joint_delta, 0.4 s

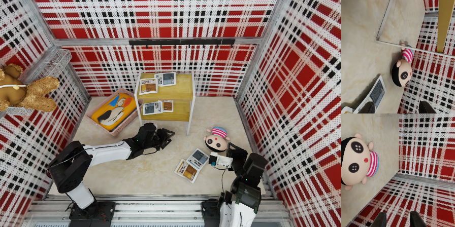R joints -27 19 29 -35 -26 -102, 219 -333 217, 92 2 -38, 38 1 92, 25. L joints -46 99 54 16 9 -85, 323 -61 141, 48 -73 -48, 27 -39 88, 46. Camera -117 -64 881, 63 0 -77, 0 -100 -1

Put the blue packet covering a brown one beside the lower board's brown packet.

R500500500500500500501 L501610515602699598501
